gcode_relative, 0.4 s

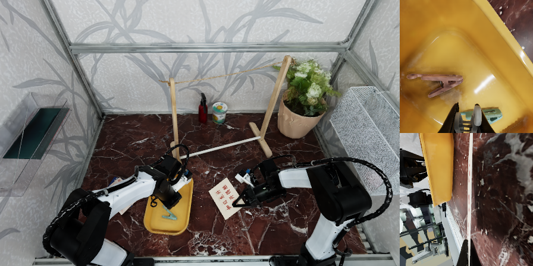R 212 -90 46, -21 86 -47, 11 -45 -88, 1. L 234 155 47, 13 -15 -98, -73 -68 1, 20. Camera -123 50 886, 64 0 -77, -1 -100 0

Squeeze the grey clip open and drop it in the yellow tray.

T1 G91 G1 X0.5 Y0.3 Z0.3 A0.0 B0.0 C0.0 S0.0
T2 G91 G1 X0.0 Y0.0 Z0.0 A0.0 B0.0 C0.0 S18.2
